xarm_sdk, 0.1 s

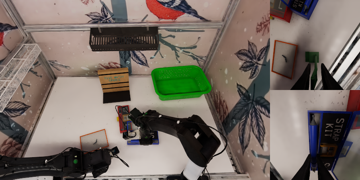R 210 -108 36, 1 1 -100, 100 1 1, 13. L 99 98 61, 32 -26 -91, -86 -48 -17, 26. Camera -116 -58 876, 63 0 -77, -2 -100 -1
right.set_servo_cartesian([210.4, -108.1, 36.1, 179.7, -0.6, 90.7])
right.set_gripper_position(122)
left.set_servo_cartesian([99.0, 97.8, 61.5, -169.3, -22.1, -65.0])
left.set_gripper_position(253)

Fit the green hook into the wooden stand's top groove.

right.set_servo_cartesian([210.4, -108.2, 36.1, 179.7, -0.6, 90.7])
right.set_gripper_position(0)
left.set_servo_cartesian([100.7, 93.6, 62.2, -169.4, -23.0, -65.6])
left.set_gripper_position(269)
